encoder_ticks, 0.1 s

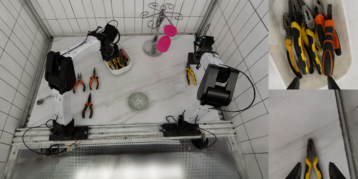R joints -17 93 61 -21 0 -11, 402 -427 119, 58 -18 -79, -14 -98 12, 39. L joints -30 119 103 -52 -1 -44, 427 61 122, 32 -18 -93, 19 -95 25, 38. Camera -183 -34 845, 47 -2 -88, -4 -100 1
1849,3106,2743,1814,2047,1921,39,1705,3403,3214,1458,2041,1550,38

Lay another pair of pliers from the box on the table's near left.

1849,3106,2743,1814,2047,1921,39,1724,3480,3343,1436,2115,1584,39
